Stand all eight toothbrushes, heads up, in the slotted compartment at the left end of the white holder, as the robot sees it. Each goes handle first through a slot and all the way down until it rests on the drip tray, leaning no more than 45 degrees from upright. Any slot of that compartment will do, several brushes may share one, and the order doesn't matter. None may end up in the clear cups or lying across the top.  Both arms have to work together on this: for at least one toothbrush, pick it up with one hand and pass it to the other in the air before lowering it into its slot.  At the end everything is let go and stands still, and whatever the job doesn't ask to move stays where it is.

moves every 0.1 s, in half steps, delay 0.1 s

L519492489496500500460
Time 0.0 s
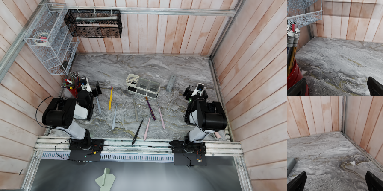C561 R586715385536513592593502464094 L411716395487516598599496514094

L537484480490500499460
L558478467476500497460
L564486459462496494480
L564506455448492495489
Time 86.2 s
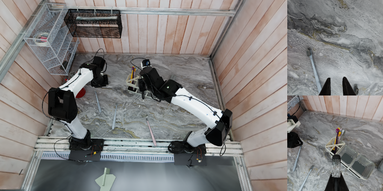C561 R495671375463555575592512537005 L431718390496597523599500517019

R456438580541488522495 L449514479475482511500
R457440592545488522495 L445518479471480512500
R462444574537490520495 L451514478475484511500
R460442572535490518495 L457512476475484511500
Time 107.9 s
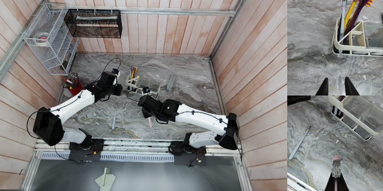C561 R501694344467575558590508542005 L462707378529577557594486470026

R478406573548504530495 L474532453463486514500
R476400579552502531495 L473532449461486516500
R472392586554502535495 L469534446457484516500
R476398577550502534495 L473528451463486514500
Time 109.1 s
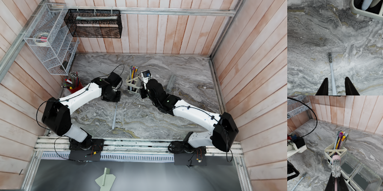C561 R495683376456537582589505546005 L455721364507598519599495487026

R468384574527498527495 L484508463472488509500
R467384590525500525495 L484510465470488510500
R473398567523500523495 L484508469474490509500
R475412555521498519495 L484504469476490509500
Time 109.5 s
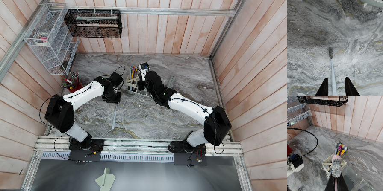C561 R492677387455532583589507546005 L455723361504599511599497490026

R476416549521498519495 L484500471478492507500
R477416555521500519495 L487500473480490507500
R479418551521500519495 L485500473480492507500
R482418539521500519495 L485500475482492507500
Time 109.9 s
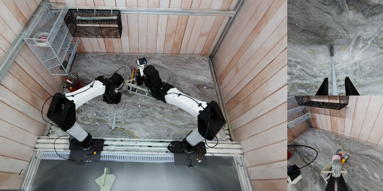C561 R490677392453532582588507547005 L454724360503600508600498491026

R484418533521500519495 L487496477484492507500
R486420531521502517495 L487496479486492505500
R484422531521502517495 L487494481486492505500
R484422531521502517495 L487494481486492505500
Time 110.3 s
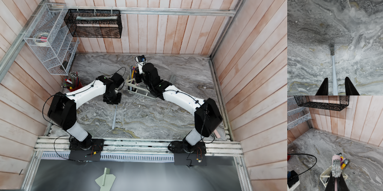C561 R488677396453532582588507548005 L454724360501600506600499491026

R486424531521502517495 L487496483488494505500
R486422531521504519495 L487498485490496505500
R489420527521504519495 L491500486494498504500
R491420522521504519495 L496500492
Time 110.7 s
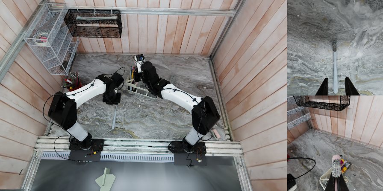C561 R486677397453532582588507548005 L453724358500600501600500494026

R493422518521502519495
R495422516521502519495
R495422516521502517495
R495422516521504517495
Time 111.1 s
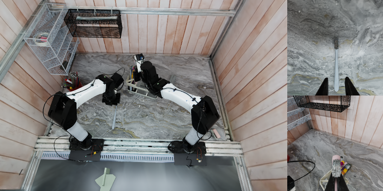C561 R486676398452531582587508548005 L452724357499600500600501495026

R495428514519504515495
R497446510515502513495
R500470506508502508495
R502488502
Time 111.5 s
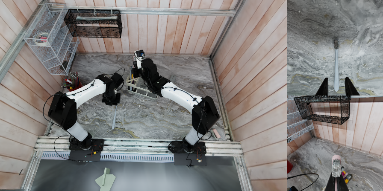C561 R485668400451521584587510548005 L452724357499600500600501495026

R502496502
hold
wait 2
R502508500 L500514502486500499500
R500518500502500502495 L500528500474500499500
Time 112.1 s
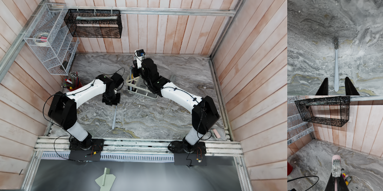C561 R485667400451521585587510548005 L452724357499600500600501495026

R498532498 L500546498464500502500
R498552496 L495558488460502502500
R496566494500500500495 L495556484470504502500
R494568496500500502495 L495550484482504499500
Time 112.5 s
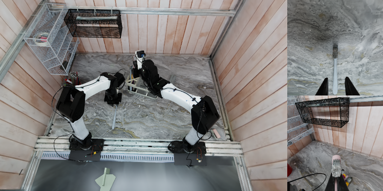C561 R485670400451518585587510548005 L453733358498599483600502496026

R492582494 L495536488492504498500
R492594494 L493532488
R492586492 L493528490
R492582494 L491526490
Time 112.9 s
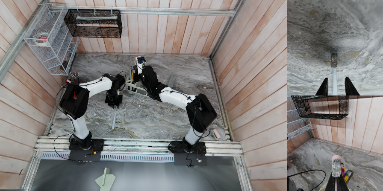C561 R485683400452518586588510547005 L453736358499598482600500495026

R492570494500498500495 L491524490
R492564492 L491522488494500502500
R494560492498498500495 L489520487494500502500
R496550492 L489518487494500502500
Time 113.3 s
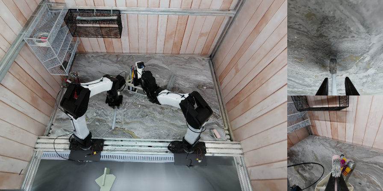C561 R484691401452518586587510547005 L454738359499598482600500495026

R498546492496500498495 L489518487494500502500
R500548492494500496495 L489518487494500502500
R499552490494500494495 L489518487494500502500
R501556490494500492495 L489518487492500502500
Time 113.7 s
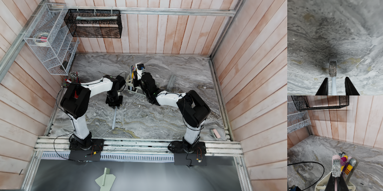C561 R484692401451516586587512547005 L453739358499599483600500495026

R503558490492498492495 L489518487492500502500
R503560490491498490495 L489518487492500502500
R503562490491498490495 L489516487494500502500
R501560488489498489495 L489514487494500502500
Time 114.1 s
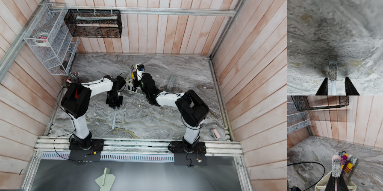C561 R483694401451514586587512548005 L454740359499598482600500495026

R501558488489498489495 L489514485494500502500
R501556488489498489495 L489512487494500502500
R503554488489498489495 L489512487492500502500
R503554488489498489495 L491508488494502502500
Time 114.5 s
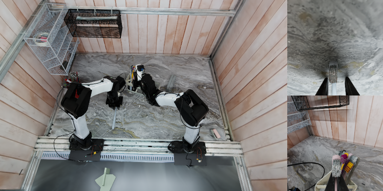C561 R483694401451514586587512548005 L453741358499598482600500495026

R503554488489498489495 L493506490
R503548490489500489495 L494506492
R504534494493500490495 L494506492
R502512496 L494506492
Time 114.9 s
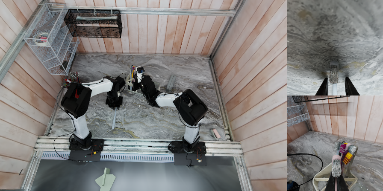C561 R484702400452521585587510547005 L453741358500598481600499494026

R500496498 L494506492
R500492500 L494506492
R500492500 L494506492
R500492500 L494506492
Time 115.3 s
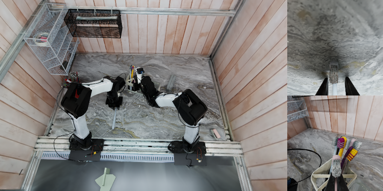C561 R484702400452522585587509548005 L453741358500598481600499494026

R500492500 L494506492
R500492500 L494506492
R500492500 L494506492
R500492500 L494506492
R500494500 L494506492
R500494500 L494506492
R500492500500500502515 L494502492
R500492500500500502515 L494498492
R500494500500500502513 L494498492496500504473
R498494500 L494498492496500504473
R502494494 L496498494498500502489
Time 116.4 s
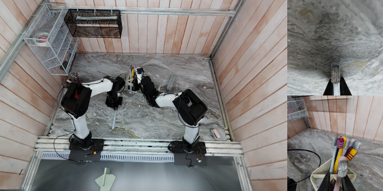C561 R484702400452522585588509547020 L452741357499598481600500494005

R505492490 L498498496498500502495
R513492477498500500500 L500474496502500500495
R516494469 L504452496506502500495
R522486455 L508432500520508497495
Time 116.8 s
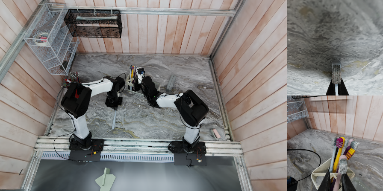C561 R486700397452521585588509547020 L452741356498598479600501494005

R523478447500498502500 L516414509538512490495
R527476449494498496500 L523406519551516485495
R532480454490498493500 L521412519555518485495
R550494461481498485500 L521424525555518487495
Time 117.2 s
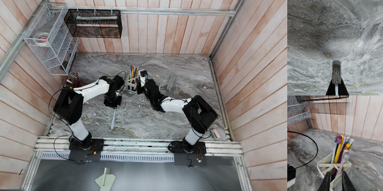C561 R490694390451521585587509548020 L453730356502600495599497488005

R568514460473498477500 L524430531555516487495
R566532467471496475500 L524438533549514487495
R573542472469496474500 L526434537549514487495
R577554472467492472500 L528430539549514487495
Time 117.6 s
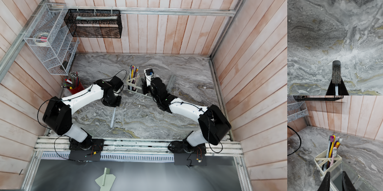C561 R501690385455530584589506546020 L455723356506599513598497480005

R569554472469492474500 L528432537547512488495
R567548471469490476500 L532420540553514485495
R562544469469488478500 L534412544557516483495
R557540473471490479500 L539400548563518481495
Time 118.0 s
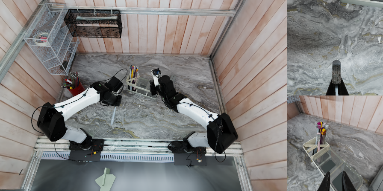C561 R513694383459545579589502545020 L457716359511595530596498472005

R545526476475490483500 L541392552567518479495
R517514481481490489500 L545390554569518478495
R503504488490490495500 L547388556569518478495
R496500492494492498500 L549386560571518478495
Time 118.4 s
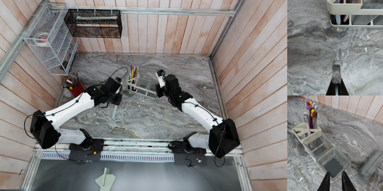C561 R520698380461556574588499547020 L461706363521584550592500462005

R494498496496494500500 L549380562571518476495
R494494500 L549376564573518474495
R494492502 L551372563573520472495
R496490504 L553368561575520472495
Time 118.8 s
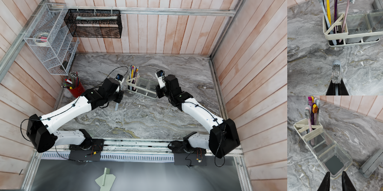C561 R519698379460557572587499549020 L466698369530569566588506453005

R496496504 L553364561575520472495
L553360561577520470495
R498504500 L553356559576520468495
R500504500 L555356563568518468495
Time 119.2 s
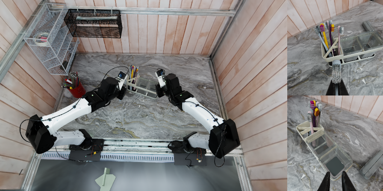C561 R519697380459556572587500549020 L472691376541549577583514446005

R500504500 L562354567559514471495
L551374549545510476495
L546366546543510474495
L544364542537506474495
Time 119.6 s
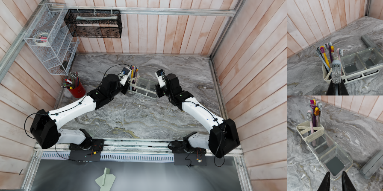C561 R519697380459557572587500549020 L479685384547538580580519444005

L546370544533504474495
L546382540527504477495
L538394530525504479495
L531400522523504479495
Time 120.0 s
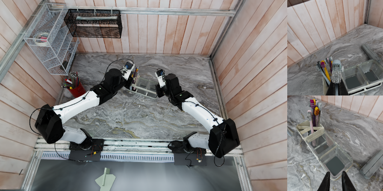C561 R519697380459557572587500549020 L484680390549533581580520444005

L529410515523502481495
L528416509521502481495
L528420507521502481495
L530420506523502479495
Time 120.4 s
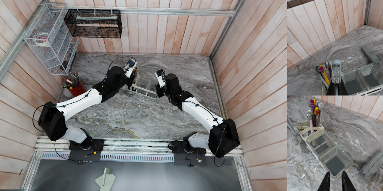C561 R519697380459557572587500549020 L486680392549534581580520443005

L532418504523502479495
L528414505523500479495
L522412507523500479495
L516406507523498477495
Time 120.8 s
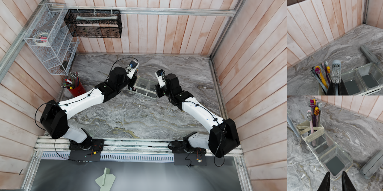C561 R519697380459557572587500549020 L489681392549534580579521442005

L514406507523498477495
L514406507523498477495
L514406507523500477495
L512414507521500479495
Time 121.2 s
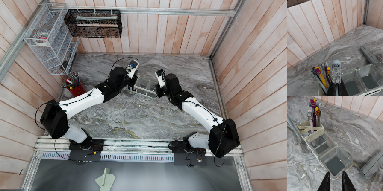C561 R519697380459557572587500549020 L490678392550531581580520443005

L508436504517500483495
L504462500511500489495
L500480496506500494495
L498488496
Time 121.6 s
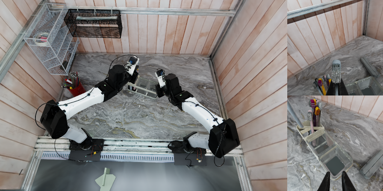C561 R519697380459557572587500549020 L491671393552521583581519445005

L496494496
L496498496
L498504498
L500506498
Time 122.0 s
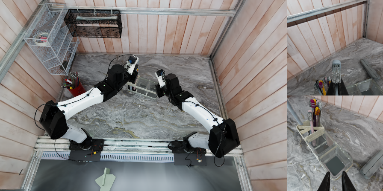C561 R519697380459557572587500549020 L491669393552520583581519445005

L500508500
L500510500
L500508500
L500508500
L500508500
L500508500
L500516502
L498524504500500500495
L496540504
L494550506
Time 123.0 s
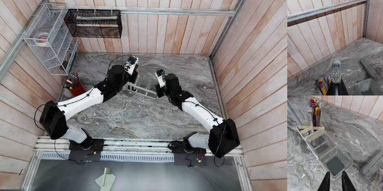C561 R519697380459557572587500549020 L491672393552521583581519445005

L495548510504502496495
L497542512508502494495
L493558516508502494495
L491574516506502496495
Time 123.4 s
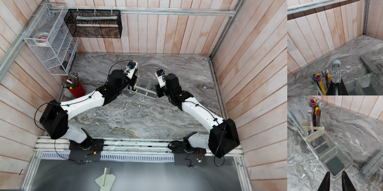C561 R519697380459557572587500549020 L489679392552519583582518445005

L491572514
L493566512
L493552510506502498495
L492548508
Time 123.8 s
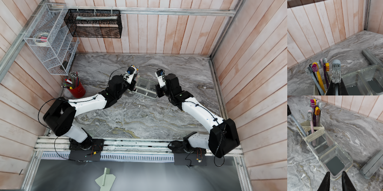C561 R519697380459557572587500549020 L487692393552520583582518445005

L492544506
L494532506504502500495
L494528506
L494524508502502502495
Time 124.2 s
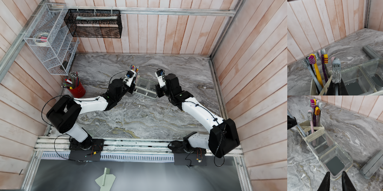C561 R519697380459557572587500549020 L486697393552519583582517445005

L494530506
L494532506
L496534504498502504495
L494534504
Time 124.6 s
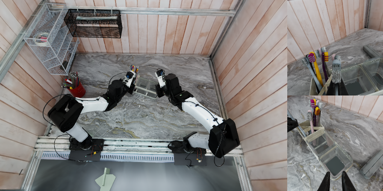C561 R519697380459557572587500549020 L486700393552520583582517445005

L494532504
L494528504
L496522504
L496516504
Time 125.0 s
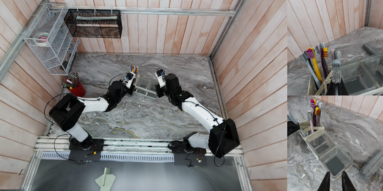C561 R519697380459557572587500549020 L485702393552520583582517445005

L496516504
L496518504
L496518504
L498516504
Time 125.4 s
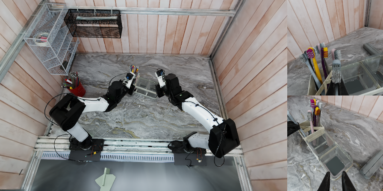C561 R519697380459557572587500549020 L485703394552520583582517445005

L498508502
hold
hold
hold
